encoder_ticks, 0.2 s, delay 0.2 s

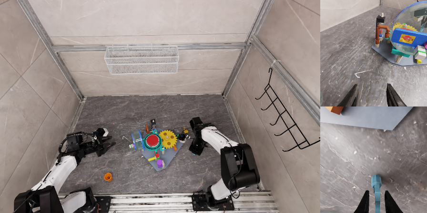R joints 11 91 54 -52 1 -47, 255 -257 46, 0 -1 -100, 84 -54 1, 24. L joints 12 66 29 -12 54 43, 283 220 136, 54 -73 -43, -80 -59 0, 39. Camera -104 -50 896, 64 0 -77, -2 -100 -1
2169,3087,2662,1453,2061,1510,24,2180,2800,2375,1908,2663,2543,39

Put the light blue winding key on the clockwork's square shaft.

2170,3085,2657,1461,2055,1505,24,2180,2800,2375,1908,2663,2543,40
